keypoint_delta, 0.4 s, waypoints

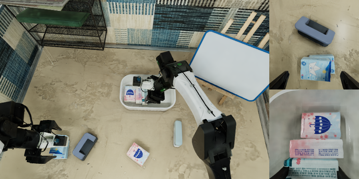R 46 721 309, -54 84 -5, 4 9 100, 64. L -300 664 93, 37 93 4, -6 7 -100, 91. Camera 762, -1 91 42, 100 1 0

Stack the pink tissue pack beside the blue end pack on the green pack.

R511469493503503539500496458 L500500500499501495500499504
